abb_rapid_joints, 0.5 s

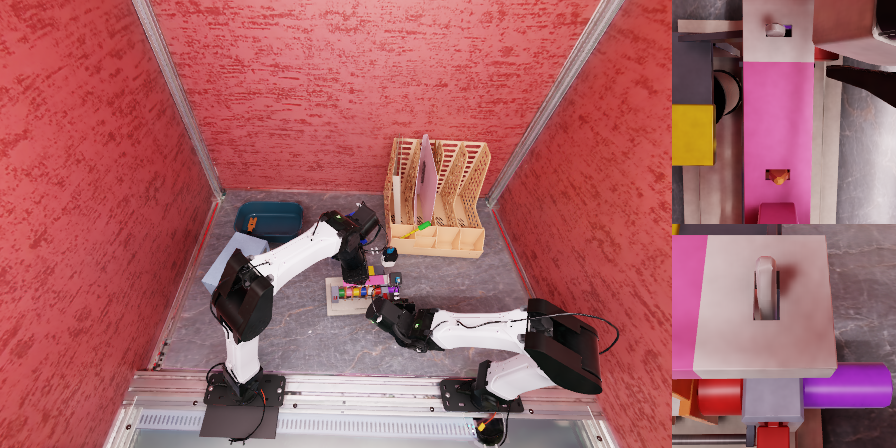R joints 64 86 37 -12 41 50, 232 -81 68, 75 4 -66, 7 -100 2, 29. L joints -42 105 92 -63 13 39, 265 10 152, 2 -32 -95, -99 -11 2, 33. Camera -135 86 872, 63 0 -77, 2 -100 2
T_ROB_R: MoveAbsJ [64.5,86.3,36.8,-11.9,40.6,49.8], vmax, fine, tool0;
T_ROB_R: g_MoveTo 29.0;
T_ROB_L: MoveAbsJ [-42.0,105.0,91.6,-63.2,12.9,39.4], vmax, fine, tool0;
T_ROB_L: g_MoveTo 32.7;

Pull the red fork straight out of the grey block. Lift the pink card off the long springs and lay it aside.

T_ROB_R: MoveAbsJ [63.4,87.5,36.1,-8.7,38.1,47.6], vmax, fine, tool0;
T_ROB_R: g_MoveTo 28.1;
T_ROB_L: MoveAbsJ [-42.4,105.6,90.6,-60.8,12.8,38.5], vmax, fine, tool0;
T_ROB_L: g_MoveTo 31.9;
